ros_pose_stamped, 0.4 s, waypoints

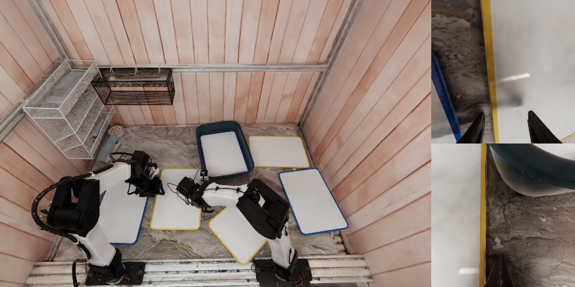R 289 -17 14, 47 -5 -88, -5 -100 3, 0. L 304 200 21, 0 -33 -94, -2 -94 33, 50. Camera -114 -60 881, 64 -1 -77, -2 -100 0
right_pose: {position: {x: 0.2892, y: -0.0170, z: 0.0142}, orientation: {x: 0.969, y: -0.020, z: 0.245, w: 0.020}}
right_gripper: {position: 0.0000}
left_pose: {position: {x: 0.3044, y: 0.2004, z: 0.0215}, orientation: {x: 0.986, y: -0.011, z: 0.004, w: 0.168}}
left_gripper: {position: 0.0498}

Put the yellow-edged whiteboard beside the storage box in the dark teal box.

right_pose: {position: {x: 0.2875, y: -0.0032, z: 0.0095}, orientation: {x: 0.971, y: -0.018, z: 0.239, w: 0.010}}
left_pose: {position: {x: 0.3027, y: 0.1875, z: 0.0188}, orientation: {x: 0.986, y: -0.010, z: -0.004, w: 0.167}}
